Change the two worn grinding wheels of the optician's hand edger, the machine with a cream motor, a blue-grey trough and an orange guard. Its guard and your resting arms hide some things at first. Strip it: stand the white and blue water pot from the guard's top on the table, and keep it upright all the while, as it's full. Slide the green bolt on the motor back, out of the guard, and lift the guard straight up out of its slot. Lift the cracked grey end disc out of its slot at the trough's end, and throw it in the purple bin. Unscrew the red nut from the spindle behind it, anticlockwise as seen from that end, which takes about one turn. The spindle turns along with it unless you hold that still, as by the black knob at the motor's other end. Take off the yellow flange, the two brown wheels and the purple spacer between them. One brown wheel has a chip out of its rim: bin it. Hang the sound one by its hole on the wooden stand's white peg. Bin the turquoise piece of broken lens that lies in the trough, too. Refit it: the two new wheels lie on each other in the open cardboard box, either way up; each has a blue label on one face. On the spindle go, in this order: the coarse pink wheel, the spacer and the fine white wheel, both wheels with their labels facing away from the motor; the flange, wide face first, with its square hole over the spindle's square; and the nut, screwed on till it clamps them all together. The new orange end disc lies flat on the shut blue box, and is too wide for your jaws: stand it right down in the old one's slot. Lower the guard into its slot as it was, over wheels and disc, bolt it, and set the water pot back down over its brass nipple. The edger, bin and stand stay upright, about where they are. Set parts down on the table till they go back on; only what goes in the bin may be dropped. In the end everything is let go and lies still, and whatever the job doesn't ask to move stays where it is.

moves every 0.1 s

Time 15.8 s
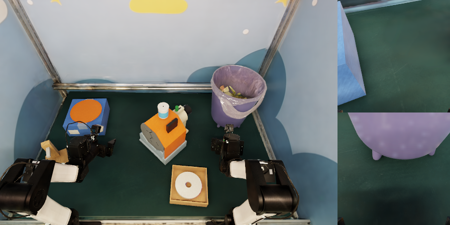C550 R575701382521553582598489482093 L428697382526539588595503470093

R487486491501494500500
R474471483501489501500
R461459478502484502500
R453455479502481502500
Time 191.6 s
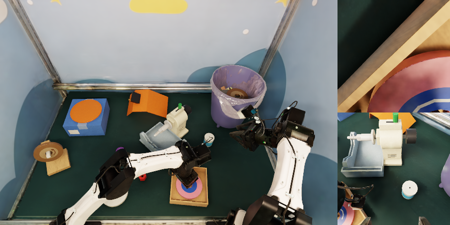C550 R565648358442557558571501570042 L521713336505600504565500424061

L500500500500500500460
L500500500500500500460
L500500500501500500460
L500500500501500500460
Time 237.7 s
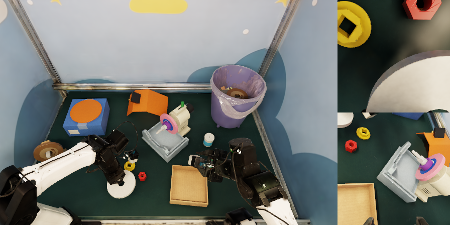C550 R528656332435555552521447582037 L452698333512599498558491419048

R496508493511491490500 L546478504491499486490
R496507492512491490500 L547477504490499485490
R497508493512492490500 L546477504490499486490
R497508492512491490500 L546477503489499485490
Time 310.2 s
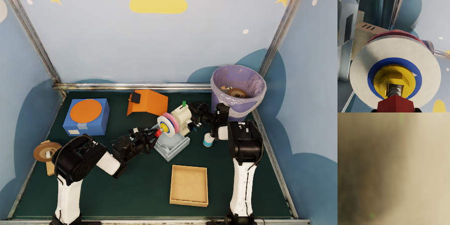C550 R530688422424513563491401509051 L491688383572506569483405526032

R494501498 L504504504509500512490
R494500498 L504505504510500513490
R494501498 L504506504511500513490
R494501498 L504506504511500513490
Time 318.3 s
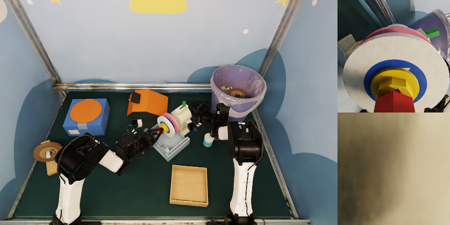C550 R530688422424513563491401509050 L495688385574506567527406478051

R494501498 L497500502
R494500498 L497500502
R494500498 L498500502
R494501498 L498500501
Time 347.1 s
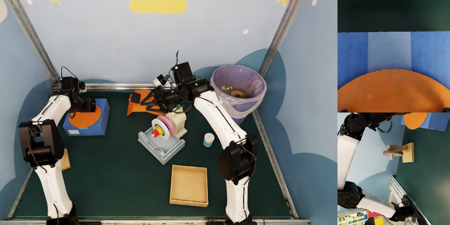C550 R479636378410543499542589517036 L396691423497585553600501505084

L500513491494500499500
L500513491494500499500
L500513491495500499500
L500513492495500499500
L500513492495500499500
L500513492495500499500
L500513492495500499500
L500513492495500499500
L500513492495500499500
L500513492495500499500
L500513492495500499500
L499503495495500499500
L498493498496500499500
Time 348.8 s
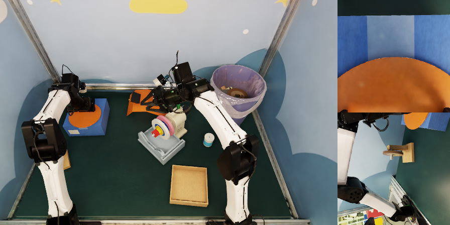C550 R479636378410543499542589517036 L396691422498591540600500505084

L500491549509500500500
L502495541509500500500
L502500529509500500500
L502504526509500500500
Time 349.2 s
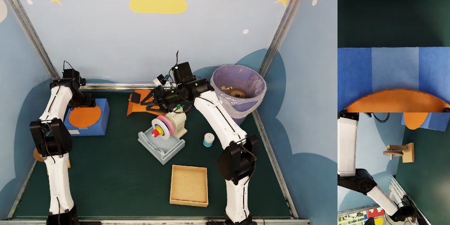C550 R479636378410543499542589518036 L395691427497592540600501505084

L502506524509500500500
L502509524509500500500
L502511524509500500500
L502513524509500500500
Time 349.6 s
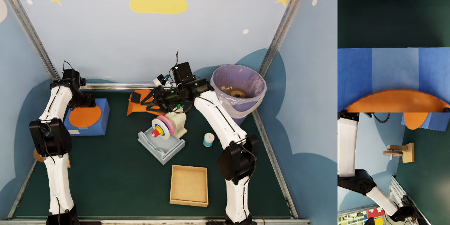C550 R479636378410543499542589518036 L395691428497591541600501505084

L502514522509500500500
L502515520508500500500
L501515517507500500500
L502515514506500500500
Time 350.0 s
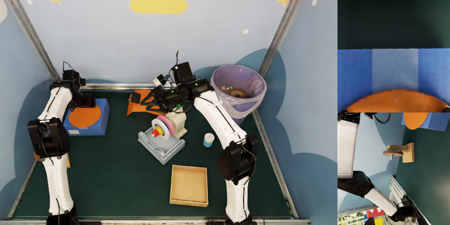C550 R479636378410543499542589518036 L395691428497590544600501505084

L502516510505500500500
L502515507505500500500
L502515504504500499500
L502515500
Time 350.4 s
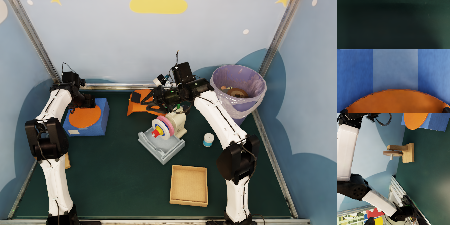C550 R479636378410543499542589518036 L395691428496588548600501506084

L503515497
L503515493
L503516493
L503516491497501499500
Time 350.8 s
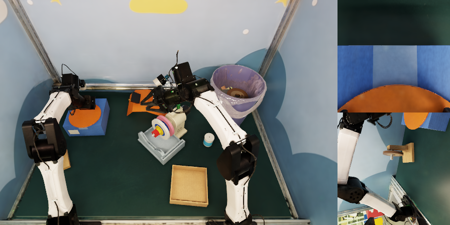C550 R479636378410543499542589518036 L395691427496586551600501506084

L503516491497501499500
L503516490496501499500
L503516489496501499500
L503516488496501499500
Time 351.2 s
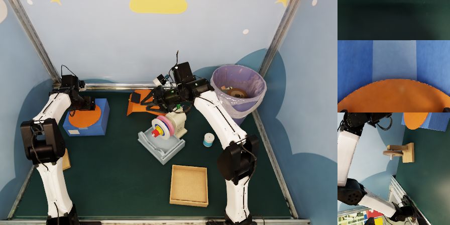C550 R479636378410543499542589518036 L395691425496586551600501506084

L503516487496501499500
L502516490495501499500
L502516494496501499500
L501516495496501499500
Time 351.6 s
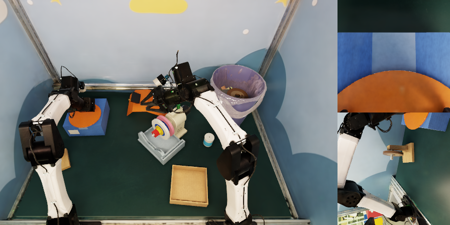C550 R479636378410543499542589518036 L395691423496586551600501506084

L502515495496501499500
L501516495496501499500
L501516495496501499500
L502516495496501499500
L502515495496501499500
L501515495496501499500
L502515495495501499500
L501516495495501499500
L501516495495501499500
L501515495496501499500
L501504497497501499500
L501492499498501499500
L502488508500501499500
L502485520503501500500
L501486539509501500500
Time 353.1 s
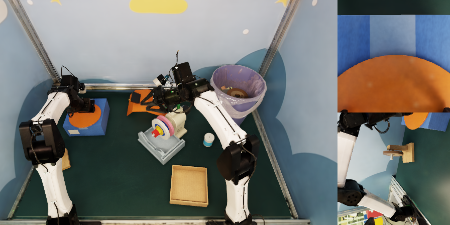C550 R479636378410543499542589518036 L396691420497590544600500506084

L501486549513501500500
L501487547514502501500
L502489544514501501500
L502491542513501500500
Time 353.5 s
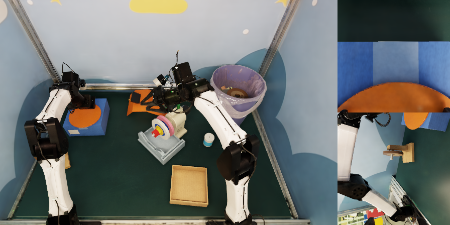C550 R479636378410543499542589518036 L395691427497589545600501506084

L502491539513501500500
L501496533512501500500
L502499527511501500500
L503500526511501500500
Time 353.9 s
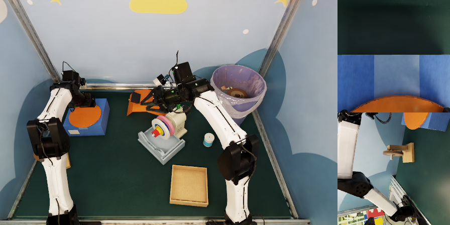C550 R479636378410543499542589518036 L394691429497588547600501506084

L503503526511501500500
L503506524511501500500
L503509521510501500500
L503511519508501500500
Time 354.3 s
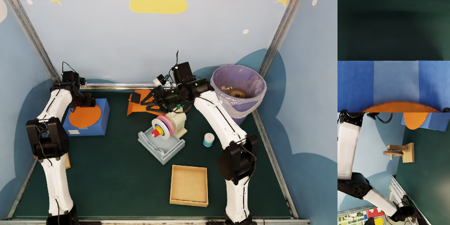C550 R479636378410543499542589518036 L394691431497586550600500506084

L502511519507501500500
L502511518506501500500
L502511517505501500500
L502511516505501501500
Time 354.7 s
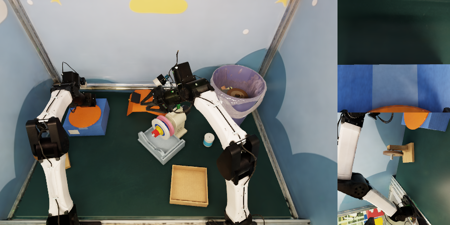C550 R479636378410543499542589518036 L395691431498586552600499506084

L502511515504501501500
L502510515504501501500
L500508513504500501500
L500500500500500500500
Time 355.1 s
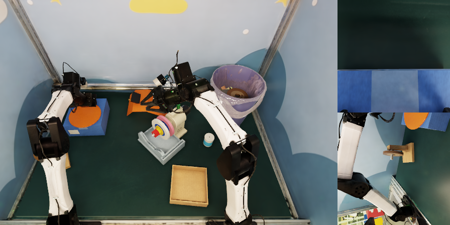C550 R479636378410543499542589518036 L395692433497585553600500506084

L500500500
hold
hold
L502500501
L502500501
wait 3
L502502500
L503505500
L502507498
L502508497499501500500
L501508494
L501509492
L502509489
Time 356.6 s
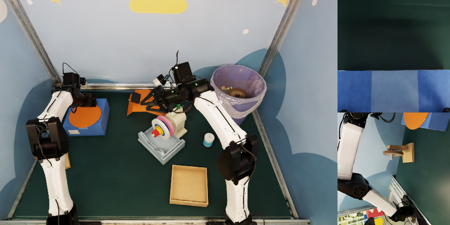C550 R479636378410543499542589518036 L395692433497584555600500506084

L502510487496501500500
L502510484495501500500
L502510481493501500500
L502510478493501500500
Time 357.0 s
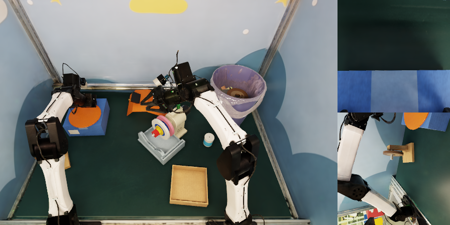C550 R479636378410543499542589518036 L395692433497583556600500506084

L502510476492501500500
L502510473491500500500
L503510473491500499500
L502510473491500499500
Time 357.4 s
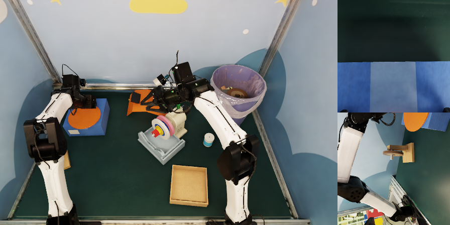C550 R479636378410543499542589518036 L395692430497583556600500505085

L502510472491500499500
L503510472491500499500
L503511472491500499500
L503511475491500499500
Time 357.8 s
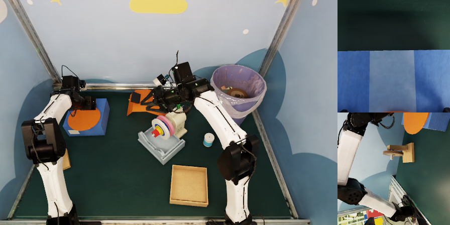C550 R479636378410543499542589518036 L395692428497583555600500505085

L503511478491500499500
L503511480491500499500
L502511480491500499500
L502511480491500499500
L502511480491500499500
L503511480491500499500
L503511480491500499500
L502511480491500499500
L502511480491500499500
L502511480491500499500
L503511480491500499500
L503511480491500499500
L500500500500500500500
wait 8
L500500497
L500501494
L500501491
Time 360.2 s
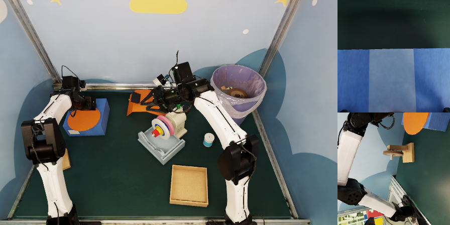C550 R479636378410543499542589518036 L395692427497583555600500505085

L500501488
L500492486
L500485486
L500472485
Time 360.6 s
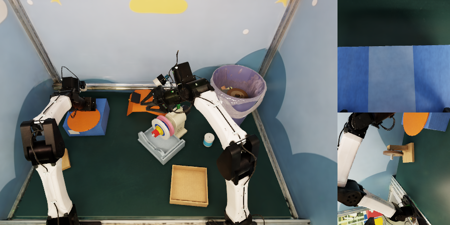C550 R479636378410543499542589518036 L396692427497583556600500504085

L500460483
L504455478502502504500
L507449475507504508500
L510450472513508515494
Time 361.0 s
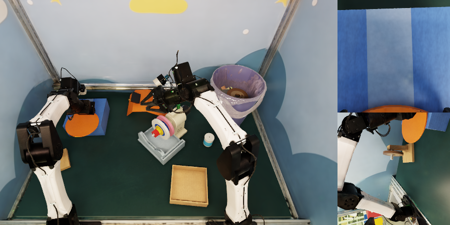C550 R479636378410543499542589518036 L396691415496589546600503503084

L511451475518510520494
L513451482522513523492
L512450489525513524495
L510449492527513525493
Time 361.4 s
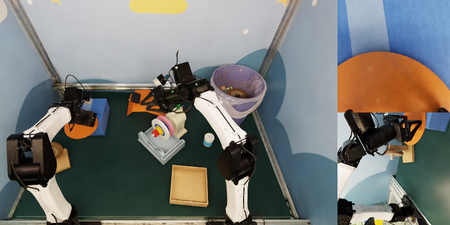C550 R479636378410543499542589518036 L401689402488587549598518491075

L510449492527513525495
L510449492527513525493
L510448494528513524495
L510446496530512523493
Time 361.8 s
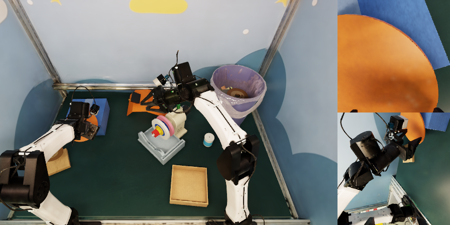C550 R479636378410543499542589518036 L406690388477579557587543475066

L510443498532512523495
L509446499532512522494
L508451499532512522500
L505456500531511522493
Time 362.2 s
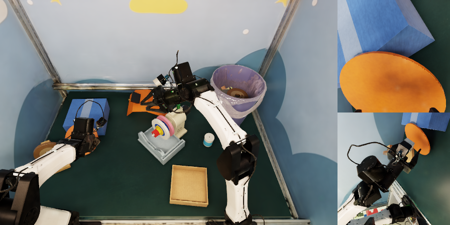C550 R479636378410543499542589518036 L409691378471568567570563467059

L504459500531511521495
L502460504531511521493
L501460507531511520495
L499459513531511520493
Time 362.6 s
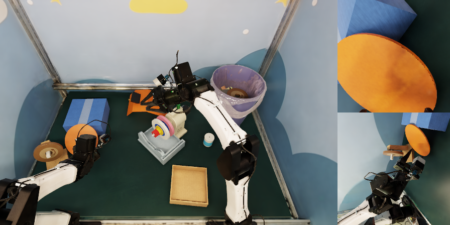C550 R479636378410543499542589518036 L409698371468559574551577461051

L498457518530511519495
L499451523530508513500
L499452526528508512495
L499451527527508511495
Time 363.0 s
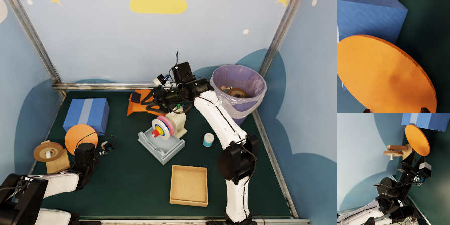C550 R479636378410543499542589518036 L408701370467549581531586460045

L497454524525507511500
L499452522524506507500
L501451523524506505495
L500451524524506505495
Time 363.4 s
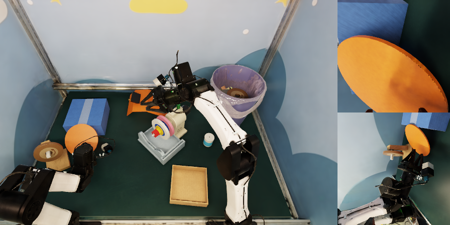C550 R479636378410543499542589518036 L406702372467542584516591461040

L499456523522506506500
L498458522521507507500
L500455521522506506500
L502452520523505503500
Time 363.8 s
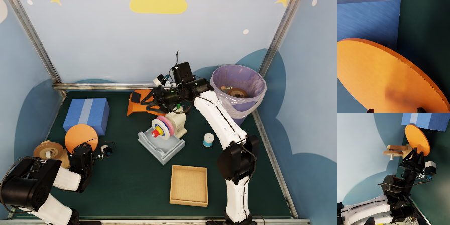C550 R479636378410543499542589518036 L404704374468540586507591460039

L504450518523504500500
L503450517522502498500
L502453515521501497500
L502454515520501497500
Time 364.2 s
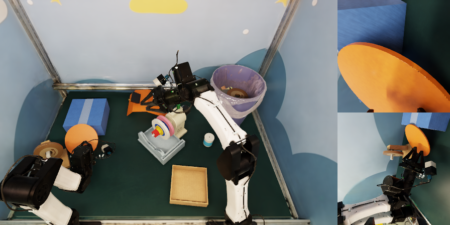C550 R479636378410543499542589518036 L404702374469537587504592462039

L502456514520501497500
L502461512518501498500
L501470510514501498500
L501479507510500499500
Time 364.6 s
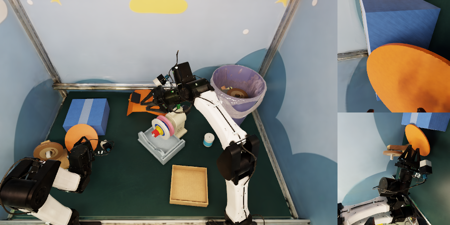C550 R479636378410543499542589518036 L405695377470527592506596474039

L500484505507500499500
L501490503504500499500
L501495502
L501498502
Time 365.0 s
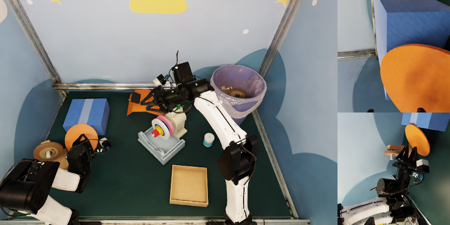C550 R479636378410543499542589518036 L405691378470522593507597479039

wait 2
L500503500
L500503499
L500503499
L500503499
L500503499
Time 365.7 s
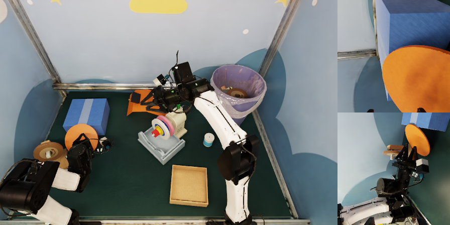C550 R479636378410543499542589518036 L405691378470522593507598479039

L500503499
L500502500
hold
hold
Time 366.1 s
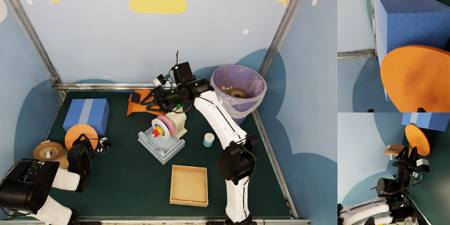C550 R479636378410543499542589518036 L405691378471523593507597478039

hold
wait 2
L500490499501499498500
L499480498502499495500
L499470498503498493500
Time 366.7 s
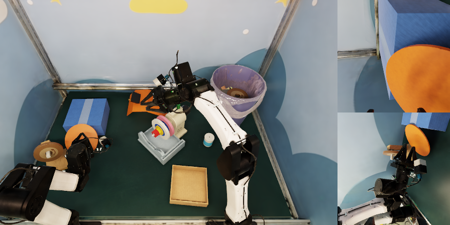C550 R479636378410543499542589518036 L405687378471521593510598481039

L499469498502498492500
L498477497499498492500
L498484495497498492500
L498485494496498491500
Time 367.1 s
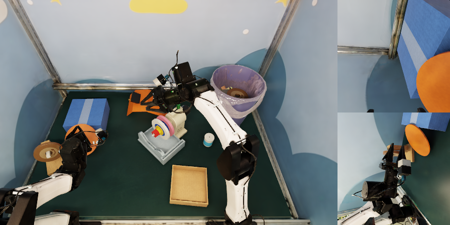C550 R479636378410543499542589518036 L405675378471517594517598487039

L497483495497497491500
L497481495498497491500
L497481495498497491500
L496483495498497491500
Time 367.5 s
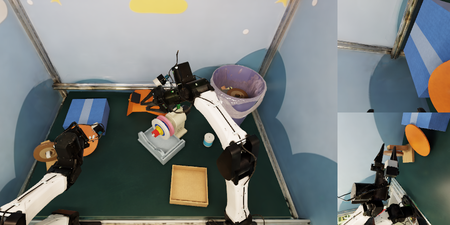C550 R479636378410543499542589518036 L405665377471519594527596489039

L496484496498497491500
R487508501503501501500 L496486496497497490500
R474516502505502501500 L495487496496496489500
R465523502507502501500 L495487496496495489500
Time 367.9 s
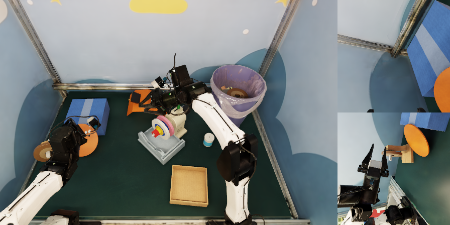C550 R475641377410543499542589518036 L404658377470522593537592490039

R460522505510503502500 L493490496495494487500
R461518509513505504500 L492495495494493486500
R463518514514507504500 L491498494494493485500
R463518514514508505500 L491499494493493484500
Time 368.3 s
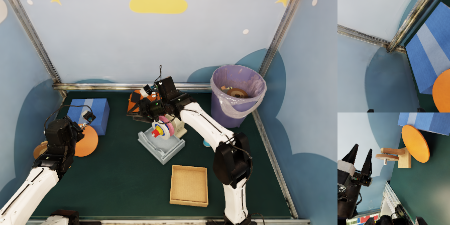C550 R464650376409542502542588524036 L402654376468529590550586490039

R461517514515508506500 L492500494493492483500
R461522514514508505500 L492499495493492483500
R461526514513508505500 L493501496493493483500
R460531514512509505500 L493504496492493483500
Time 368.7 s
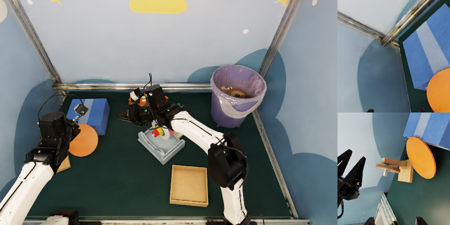C550 R452654376408537511538586534036 L399650375467537587564576492039

R461536513510509505500 L493504496492493483500
R460537512510509505500 L494503496492493483500
R461534511510509506500 L494502495492493483500
R462532511511508507500 L495503495492493484500
